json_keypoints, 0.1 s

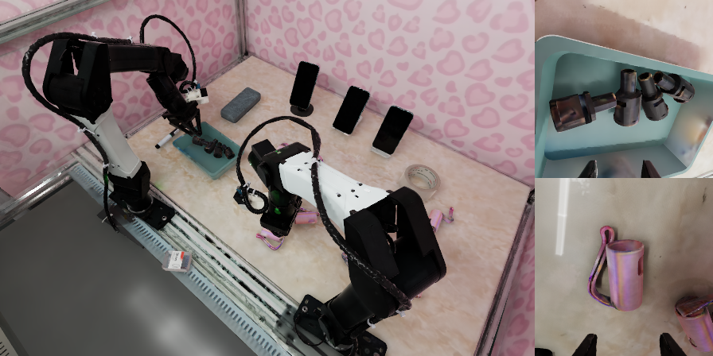R 124 -80 79, 0 -1 -100, 99 15 0, 40. L 252 305 81, 4 -44 -90, 10 -89 44, 28. Camera -169 -224 733, 49 31 -81, 53 -84 0
{"right": {"points": [123.7, -78.4, 199.0, 94.1, -84.4, 79.1, 152.9, -75.2, 78.9]}, "left": {"points": [247.6, 357.3, 188.6, 254.8, 283.4, 91.3, 250.1, 326.1, 70.3]}}

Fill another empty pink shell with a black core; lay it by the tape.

{"right": {"points": [122.9, -74.3, 190.2, 93.8, -79.8, 70.3, 151.7, -69.6, 70.1]}, "left": {"points": [259.2, 354.1, 184.0, 266.8, 280.0, 86.8, 262.2, 323.6, 65.4]}}
